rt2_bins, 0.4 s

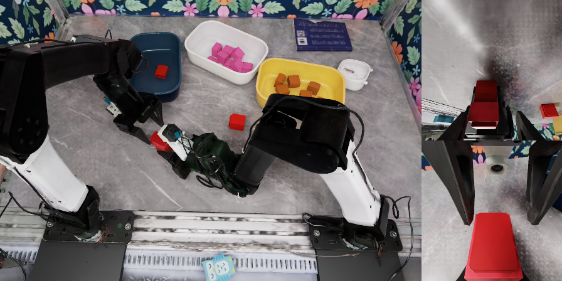R 207 152 18, 45 83 -32, 88 -47 0, 31. L 231 180 64, -21 -39 -90, 88 -48 0, 57. Camera -133 20 693, 48 2 -88, 3 -100 0

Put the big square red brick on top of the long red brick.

0 128 128 128 128 128 128 188 134 123 146 117 105 91 116
